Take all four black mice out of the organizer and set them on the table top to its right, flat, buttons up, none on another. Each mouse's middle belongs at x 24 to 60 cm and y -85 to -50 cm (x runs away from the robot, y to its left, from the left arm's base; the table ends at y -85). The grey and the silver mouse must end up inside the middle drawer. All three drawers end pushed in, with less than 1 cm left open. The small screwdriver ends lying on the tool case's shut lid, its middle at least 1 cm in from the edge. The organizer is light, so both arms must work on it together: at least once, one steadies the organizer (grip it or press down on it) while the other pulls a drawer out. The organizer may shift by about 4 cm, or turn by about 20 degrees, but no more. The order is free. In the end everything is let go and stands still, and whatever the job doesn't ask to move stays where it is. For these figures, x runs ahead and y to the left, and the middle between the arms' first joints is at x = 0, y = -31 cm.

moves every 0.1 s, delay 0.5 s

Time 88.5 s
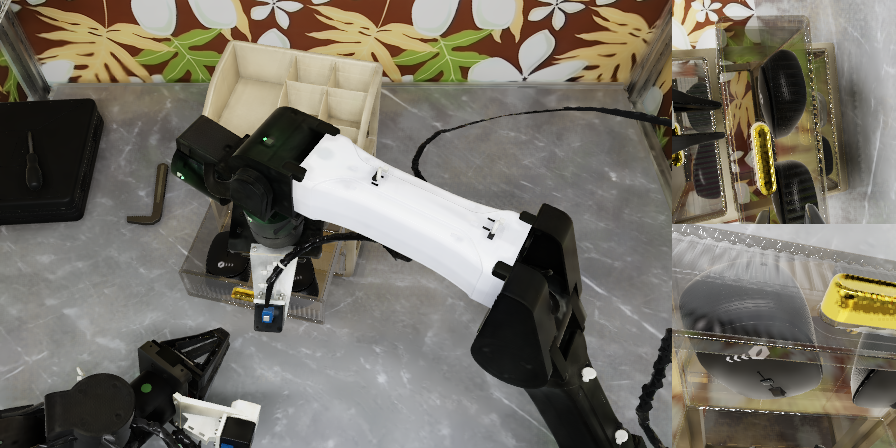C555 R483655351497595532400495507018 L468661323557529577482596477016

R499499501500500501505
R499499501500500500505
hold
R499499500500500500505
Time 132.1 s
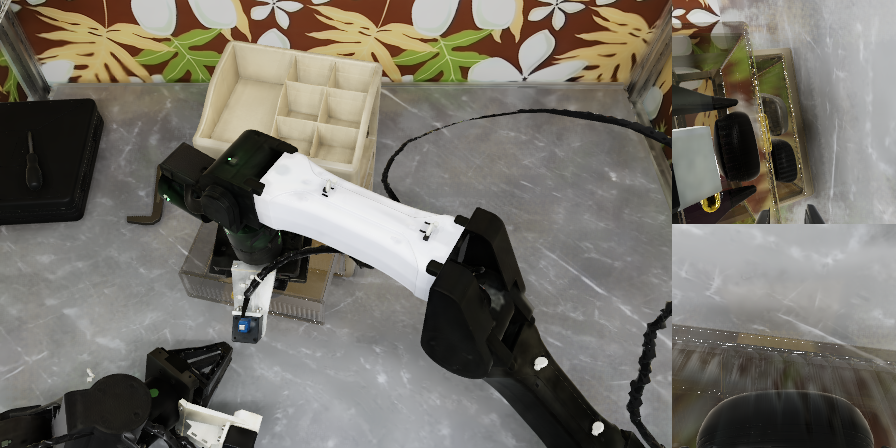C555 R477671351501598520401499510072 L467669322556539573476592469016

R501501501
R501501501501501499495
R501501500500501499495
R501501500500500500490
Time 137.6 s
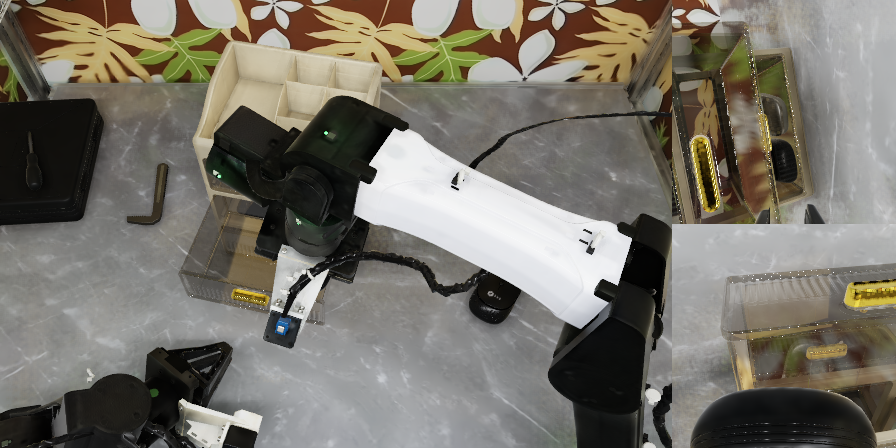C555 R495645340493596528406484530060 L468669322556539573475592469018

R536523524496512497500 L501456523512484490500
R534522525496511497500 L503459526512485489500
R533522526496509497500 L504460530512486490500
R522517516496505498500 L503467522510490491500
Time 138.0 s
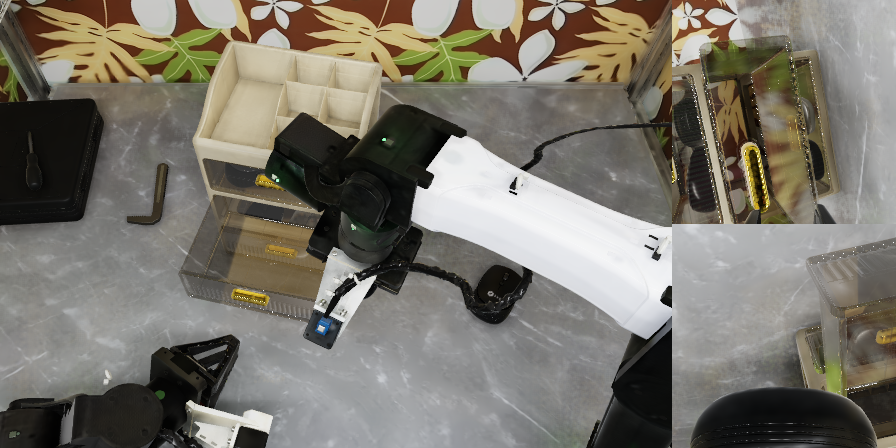C555 R510648341498596527412486545060 L471659322553533579478594476026

R522518517496504498500 L504469524509492491500
R523520520495504497500 L505469527509493491500
R528524525494506497500 L506472534509493492500
R532528530494507495500 L510477536507497493500
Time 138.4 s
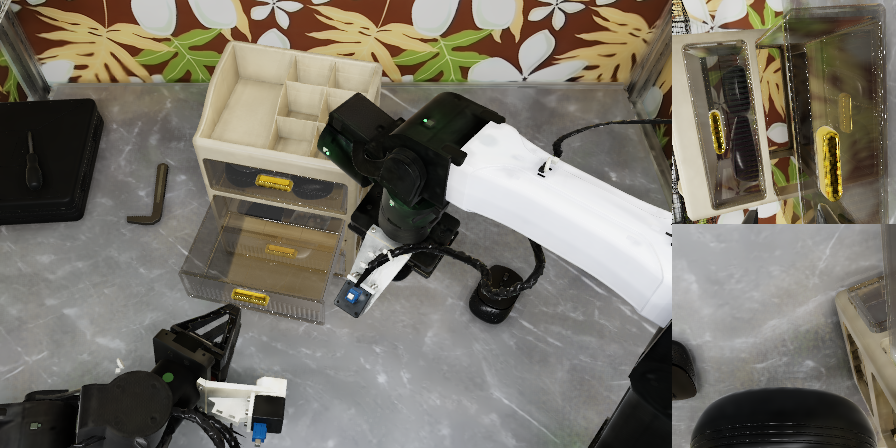C555 R521652350503597525420487559060 L472651329543522588486597482026

R530532530493507495500 L511478537506500492500
R528533530493506495500 L512478538506502492500
R518526520494503496500 L512479525505504493500
R518523522495503497500 L511480512505505494500
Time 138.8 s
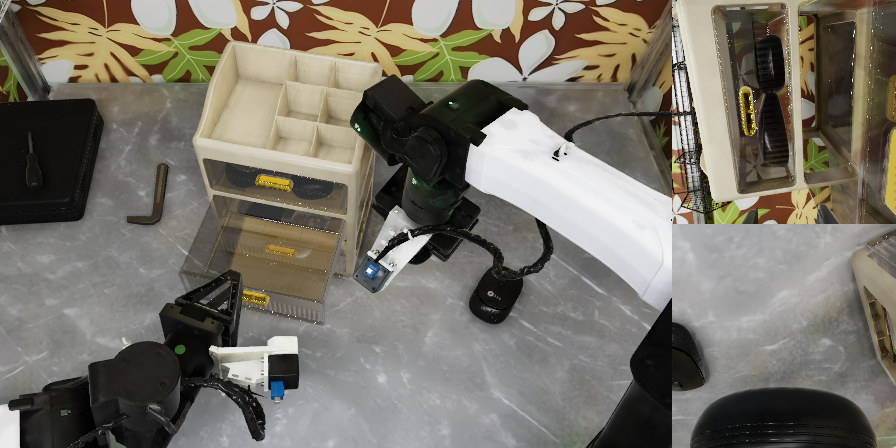C555 R529653358504597525425486565060 L472647337533515593490599487026

R520523525496504497500 L509482502505505495500
R525526531495506497500 L505483501504503495500
R521525523495505497500 L503486501503501496500
R520526522495505497500 L501488502503501497500
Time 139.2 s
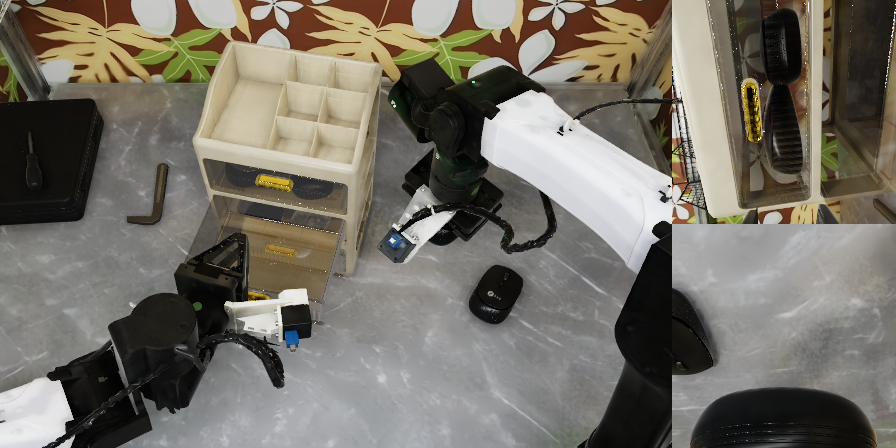C555 R539660367510597521433491573060 L473647350529514595491599488026

R521527522495505497500 L500489502503500498500
R524531528495507496500 L500493501
R528538529494509496500 L500497500
R529543527494510495500
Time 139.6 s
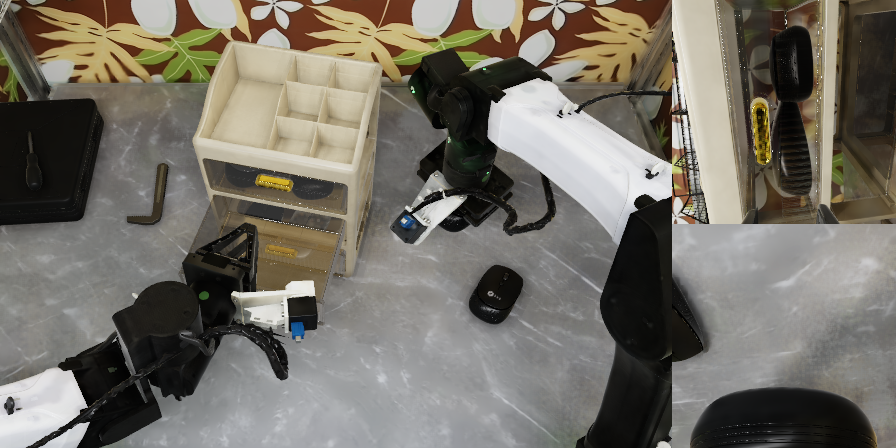C555 R545664375512597519438492578060 L476645350533512594494599490026

R526543524494510495500
R519534516495507496500
R513534508496505497500
R508534501496502497500
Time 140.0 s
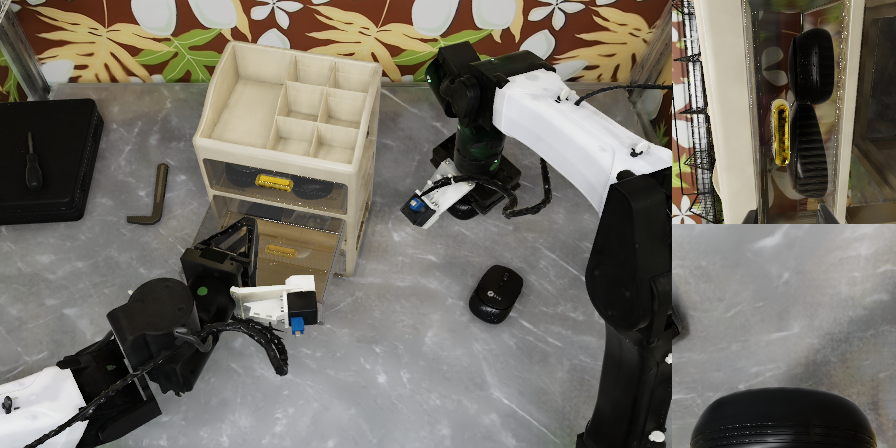C555 R550669383514597517444493583060 L476642350534509594496600492026

R507538498496502497500
R508542495494501497500
R508539494494501497500
R508535495494501497500
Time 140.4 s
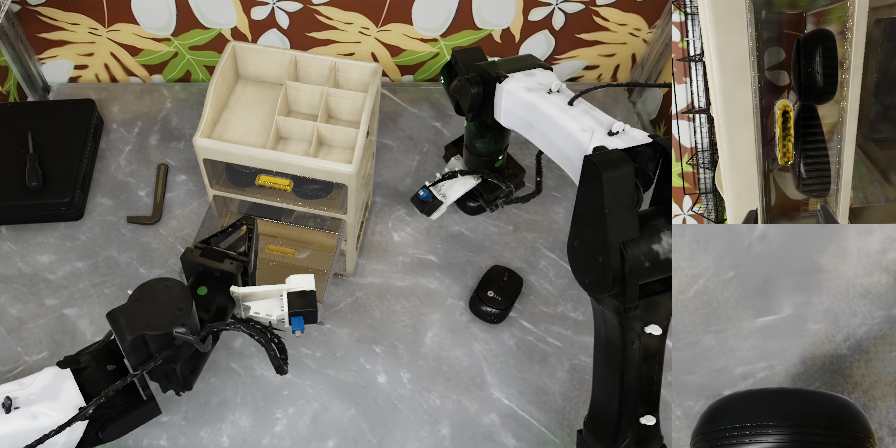C555 R556677390517598514450496587060 L476642350534508594496600493026

R507532494495501497500
R508531494494501497500
R508532492494501497500
R508531492493501496500
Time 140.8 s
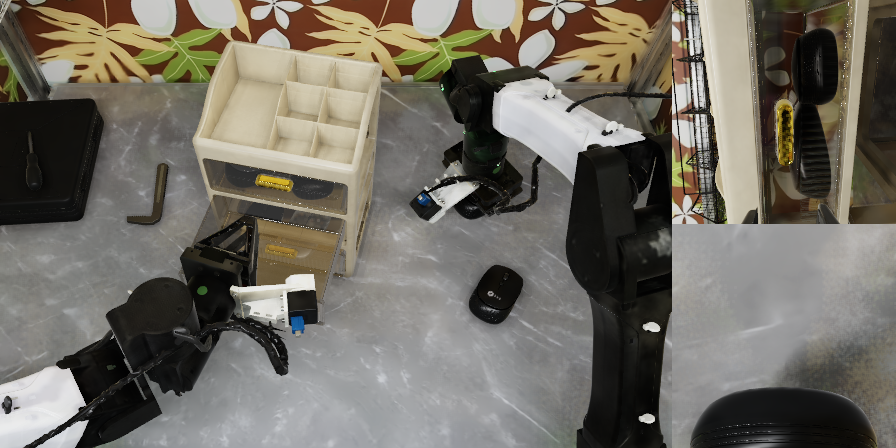C555 R556683391516597515451495587060 L476642350534508594496600493026

R508531491493501496500
R508530491493501496500
R509527490493501496500
R510525490493502497500
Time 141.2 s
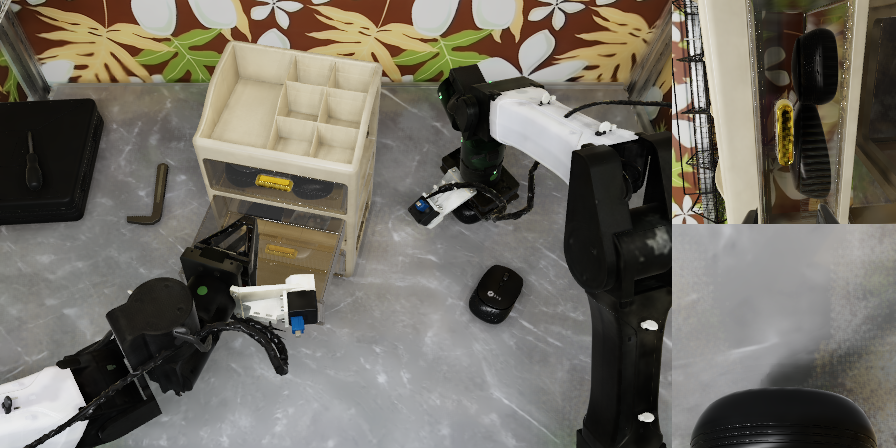C555 R555686392516597517451493587060 L476642350534508594496600493026

R510523490493502497500
R509523490493501496500
R508523489493501496500
R509523489493501496500
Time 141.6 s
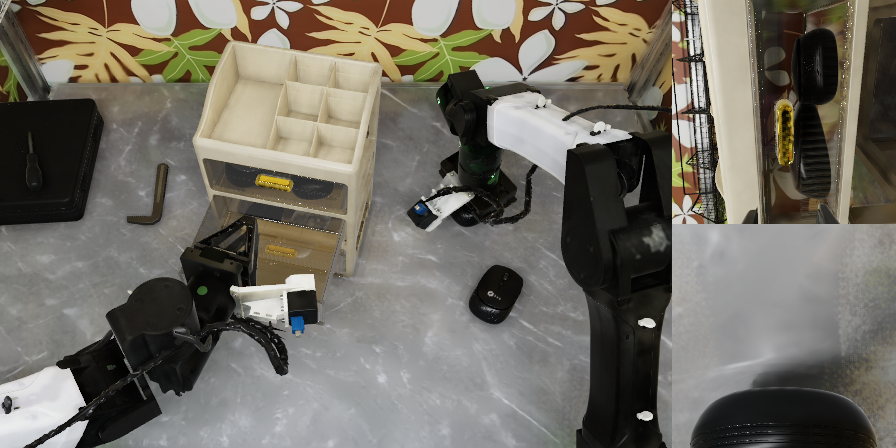C555 R555688392516597516451494587060 L476642350534508594496600493026

R508520490493501497500
R505512493496501498500
R504503497
R503499498
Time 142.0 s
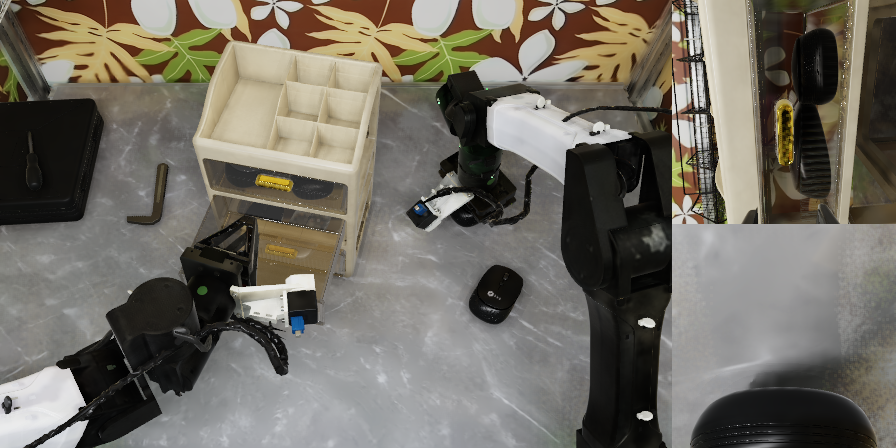C555 R555689392516597516451494587060 L476642350534508594496600493026

R503500498
R503500498
R502499498
R502500498
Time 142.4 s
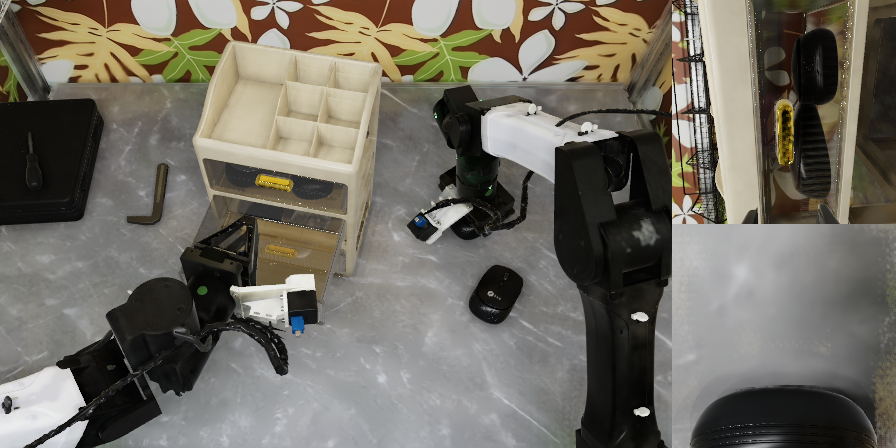C555 R557694390519598511451499587060 L476642350534508594496600493026

R502500498
R502500498
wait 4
R499500499499499500514 L503501508
R499500499499499500514 L506502517
R499500500500499500510 L508501524
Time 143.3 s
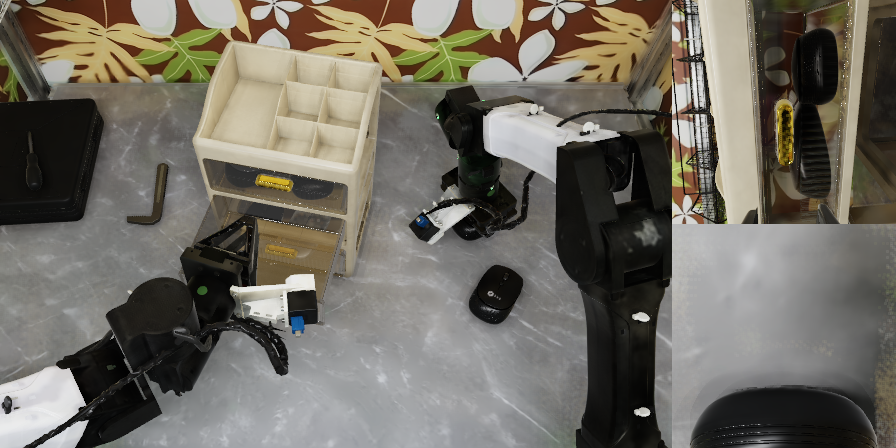C555 R557694389519598511452500588060 L476642350534509594496600493026

R497500502 L511494527501501497500
R496485501 L513485525503502495500
R496472501 L513477522505502493500
R495463500 L512479519505502494500
R494457501 L510482513504502495500
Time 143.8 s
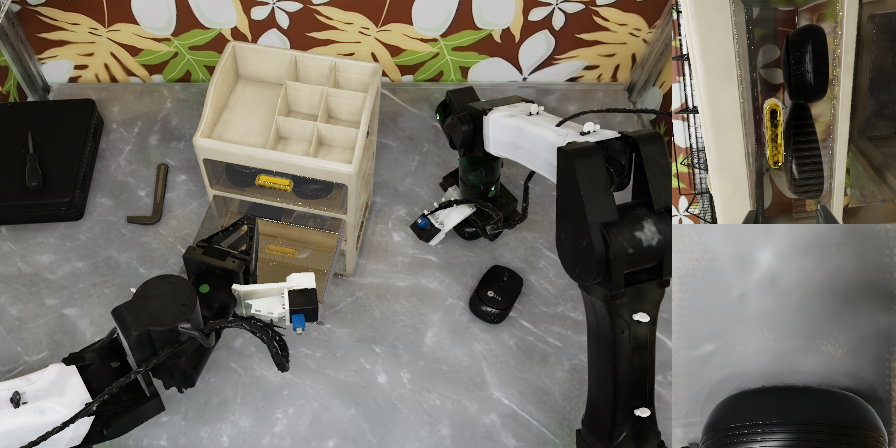C555 R558694389520597510452501588073 L476647354531513594492599489026

R493457500503500502500 L507483509504502495500
R493461498503500502500 L506484505504502496500
R492466499503500502500 L504485505504501496500
R491471499503500502500 L504486505503501497500
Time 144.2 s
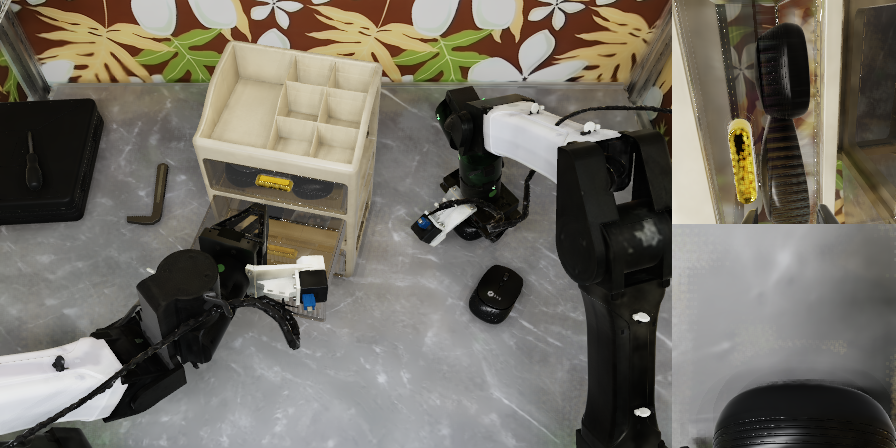C555 R558692388521598508452503588073 L478648360531514594492599488026

R490473500503500502500 L503487505503500497500
R490474501504500502500 L503489504503500498500
R491473501505500502500 L502493502
R491473502505500502500 L501498501
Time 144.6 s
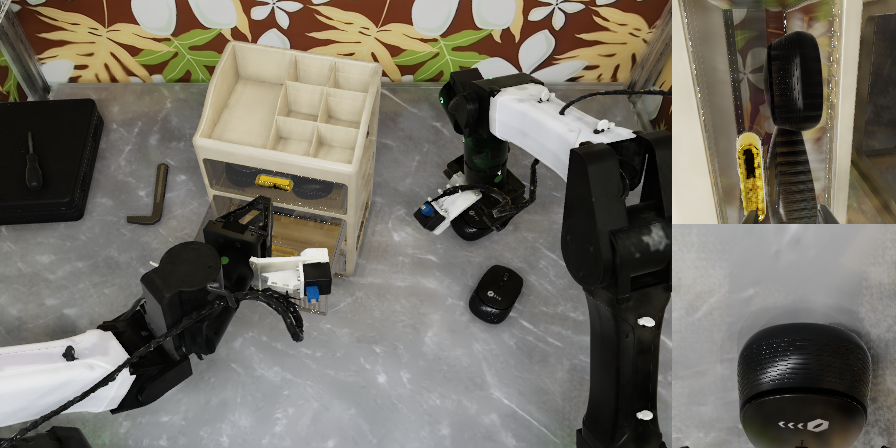C555 R558684387521598507452504588073 L479646361532512594493599489026

R491473503505500502500
R491476504505500502500
R492480504505500502500
R493482504505500502500
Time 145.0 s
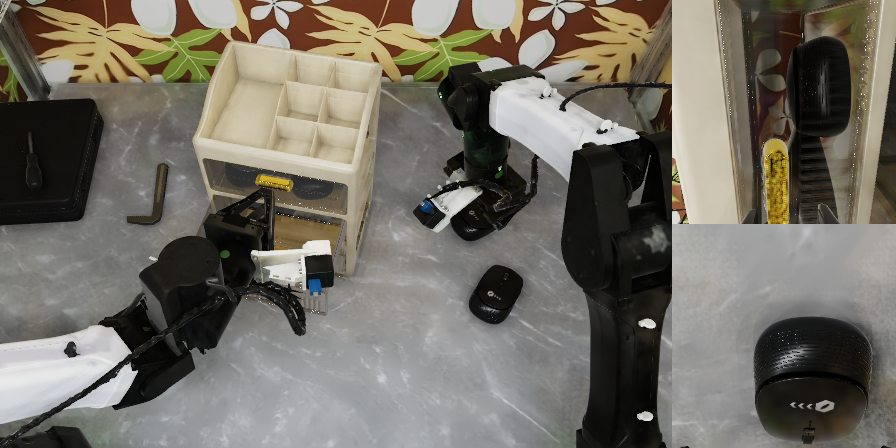C555 R558682385521598506452505588073 L480644362533509594496600492026

R493482505505499502500
R493482505505499502500
R493482505505499502500
R494484505505500502500
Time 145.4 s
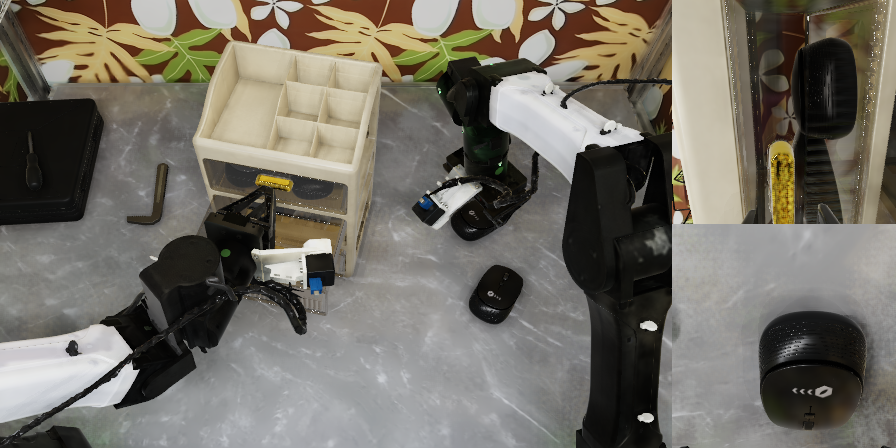C555 R557679385521598506452505588073 L480643362533509594496600492026

R496489504504500502500
R498497502
hold
R500503500
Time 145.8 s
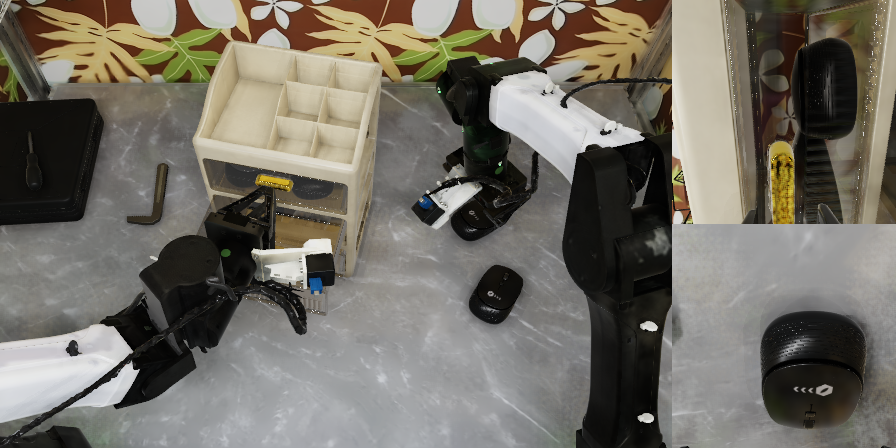C555 R556677385521598507452504588073 L480643362533509594496600492026

R500503501
R500503501
R500503501
R500503500
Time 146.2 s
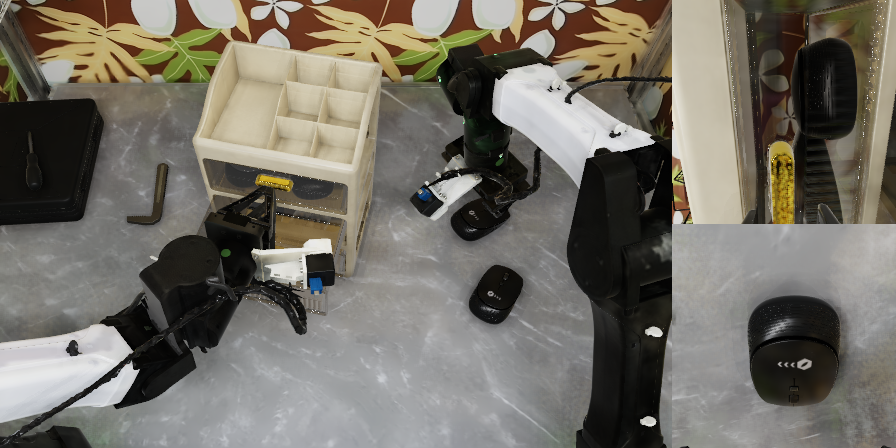C555 R555674386520597511452500588073 L480643362533509594496600492026

R500503500
R500503500
R500503499
R501503499
R501503498
R501502498
R500502499
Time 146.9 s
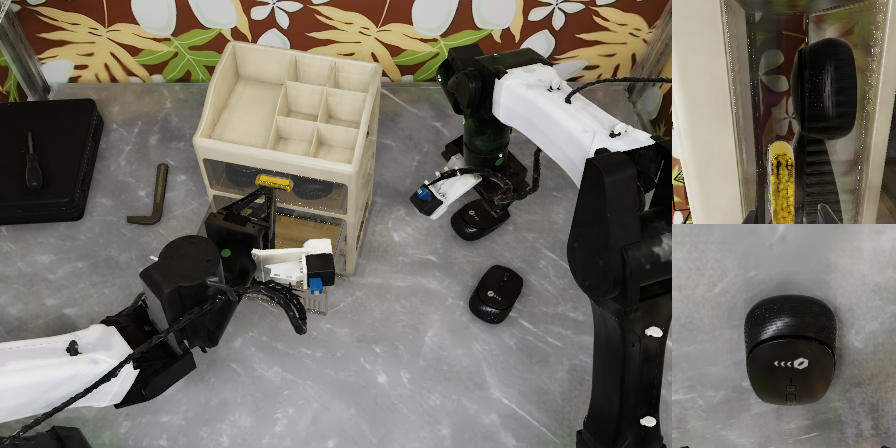C555 R555674387519597512452499588073 L480643362533509594496600492026

hold
hold
L502500505
L505500510
L505499514
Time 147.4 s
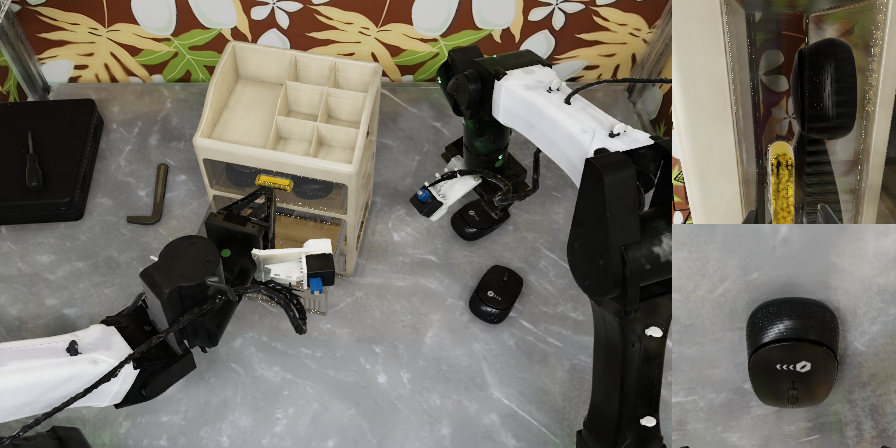C555 R555675386520597511452500588073 L480643362533509594496600492026

L503498515
L502497511
L502497508
L502497504
L501497503
